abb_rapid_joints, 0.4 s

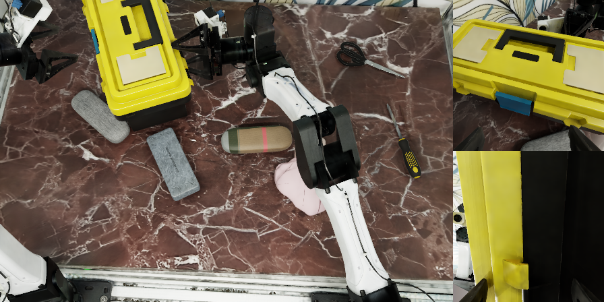R joints 23 159 128 26 -75 85, 508 94 126, -15 99 -1, -1 -2 -100, 79. L joints 18 109 97 -50 53 56, 462 311 220, 50 -67 -55, -80 -60 0, 79. Camera 18 -37 891, 34 2 -94, 5 -100 -1
T_ROB_R: MoveAbsJ [23.2,158.8,127.7,26.0,-75.2,84.7], vmax, fine, tool0;
T_ROB_R: g_MoveTo 79.2;
T_ROB_L: MoveAbsJ [17.8,109.3,97.4,-50.4,52.7,56.4], vmax, fine, tool0;
T_ROB_L: g_MoveTo 78.9;

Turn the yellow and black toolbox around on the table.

T_ROB_R: MoveAbsJ [23.1,158.0,126.2,26.8,-74.0,84.7], vmax, fine, tool0;
T_ROB_R: g_MoveTo 79.7;
T_ROB_L: g_MoveTo 78.1;
